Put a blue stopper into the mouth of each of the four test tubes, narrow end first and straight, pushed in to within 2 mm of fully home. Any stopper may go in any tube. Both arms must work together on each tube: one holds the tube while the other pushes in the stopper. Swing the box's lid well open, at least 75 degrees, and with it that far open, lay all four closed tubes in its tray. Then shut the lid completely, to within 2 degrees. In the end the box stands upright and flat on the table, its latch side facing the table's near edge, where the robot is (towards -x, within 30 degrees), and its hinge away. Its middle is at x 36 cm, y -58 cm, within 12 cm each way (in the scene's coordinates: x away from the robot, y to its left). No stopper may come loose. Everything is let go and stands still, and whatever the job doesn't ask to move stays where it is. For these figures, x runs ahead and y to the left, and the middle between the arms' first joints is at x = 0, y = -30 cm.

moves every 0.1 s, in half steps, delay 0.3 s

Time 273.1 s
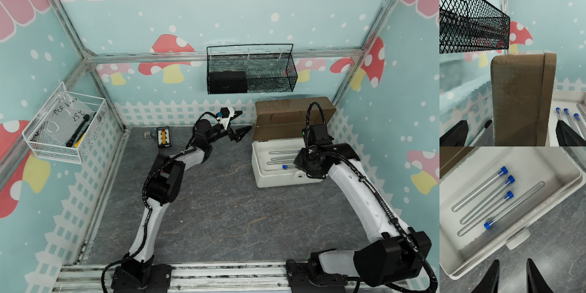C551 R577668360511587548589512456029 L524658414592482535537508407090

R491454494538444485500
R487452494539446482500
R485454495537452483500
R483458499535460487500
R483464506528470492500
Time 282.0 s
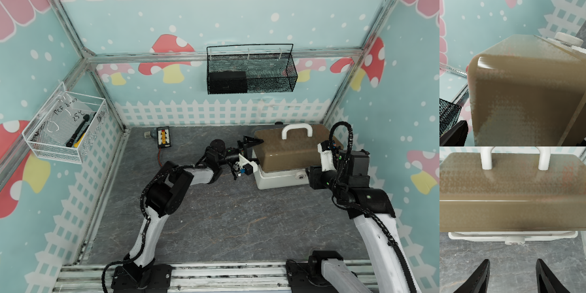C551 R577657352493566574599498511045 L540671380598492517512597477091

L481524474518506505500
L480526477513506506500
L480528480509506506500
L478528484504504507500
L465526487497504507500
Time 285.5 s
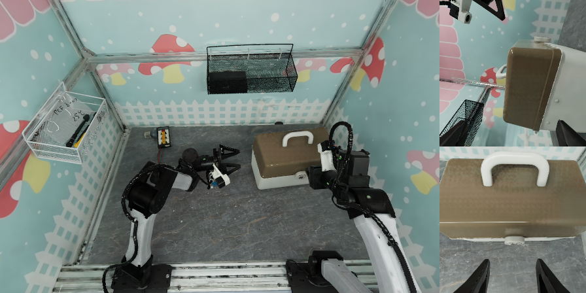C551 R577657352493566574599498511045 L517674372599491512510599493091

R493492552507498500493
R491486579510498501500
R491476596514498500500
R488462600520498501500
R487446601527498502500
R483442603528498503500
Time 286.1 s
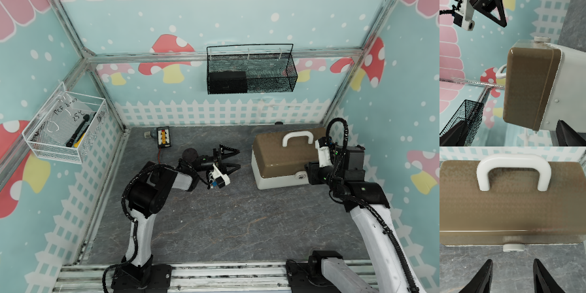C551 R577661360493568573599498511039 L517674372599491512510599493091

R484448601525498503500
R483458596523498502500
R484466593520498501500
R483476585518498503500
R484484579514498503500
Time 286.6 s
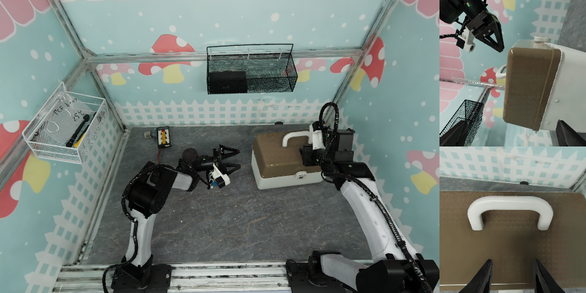C551 R576658377492562578599497512039 L517674372599491512510599493091

R485488569513498501500
R483486566511498502500
R482488561511498502500
R483492559511500502500
R484500556511500502500
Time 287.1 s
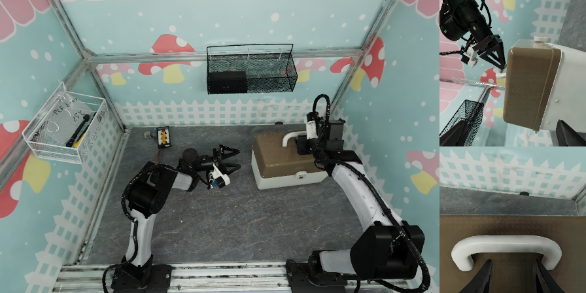C551 R575660390492560580599497513039 L517674372599491512509599493091

R485504555510500501500
R486504552510500501500
R486506549508500502500
R486504537508500502500
R488510526506500501500
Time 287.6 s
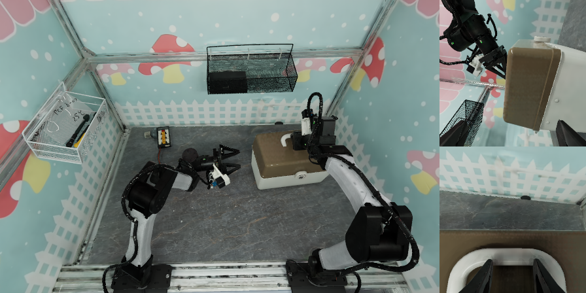C551 R573665398491559580599497513039 L517674372599491512509599493091

R490516518
R490524514
R489522509
R490522506
R489498505
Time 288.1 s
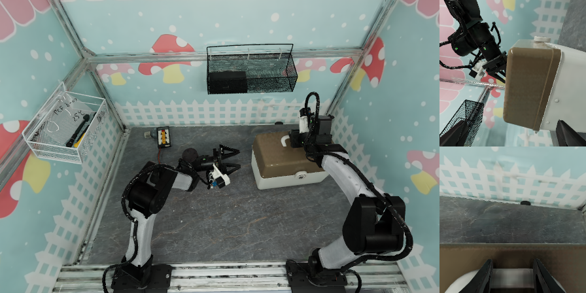C551 R573666402491555583599497512039 L517674372599491512509599493091

R491474504
R492446484
R496420464
R498430449
R498440444
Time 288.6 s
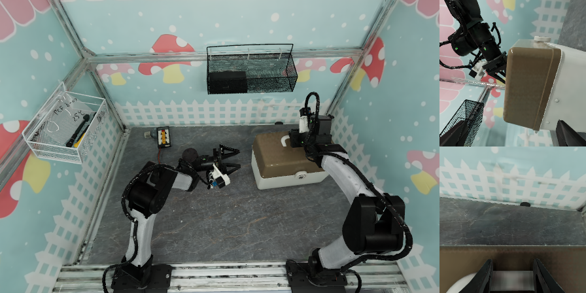C551 R573663402491555583599497512039 L517674372599491512510599493091

R499456453
R500474462
R499486469
R499492472
R498494475
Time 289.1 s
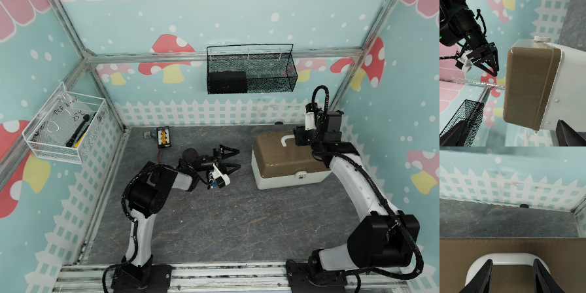C551 R573653394491555583599497512039 L517674372599491512510599493091

R498494475
R498494475
R498492478
R496494483
R495498489
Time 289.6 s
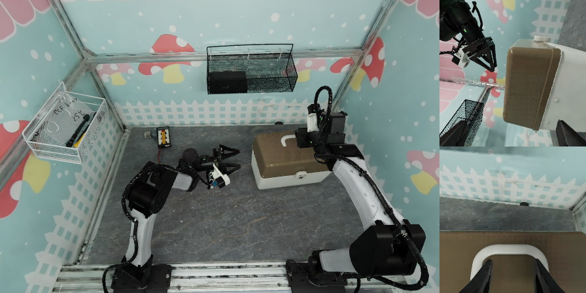C551 R574652390491556583599497512039 L517674372599491512510599493091

R496500493
R496500493
R496498493
R496498493
R497498495
R500498496
hold
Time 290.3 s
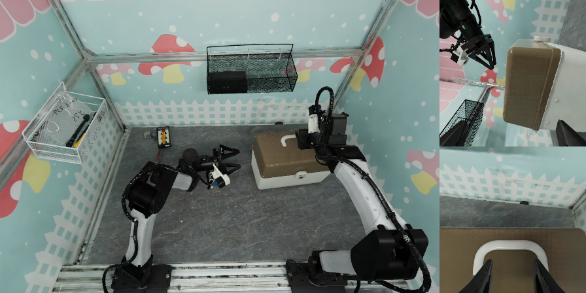C551 R574651389491556582599497512039 L517674372599491512510599493091

hold
hold
hold
hold
hold
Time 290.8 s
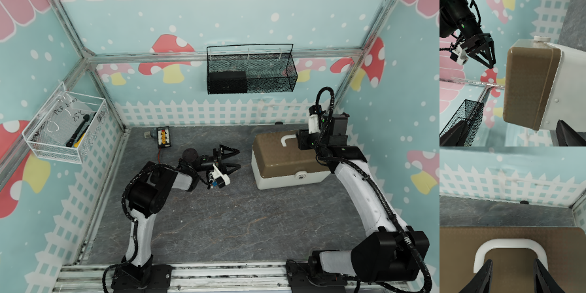C551 R574651388491556582599497512039 L517674372599491512510599493091

hold
hold
hold
hold
hold
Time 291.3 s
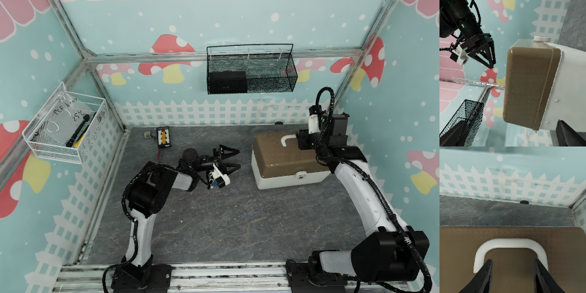C551 R574651388491556582599497512039 L517674372599491512510599493091

hold
hold
hold
hold
hold
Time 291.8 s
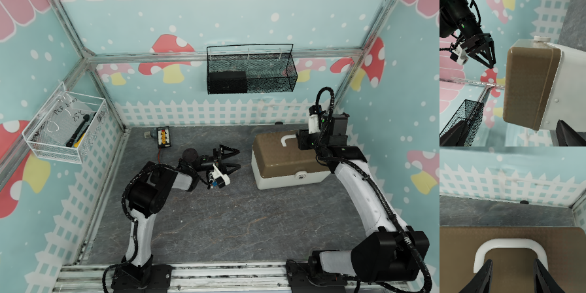C551 R574651388491556582599497512039 L517674372599491512510599493091

done
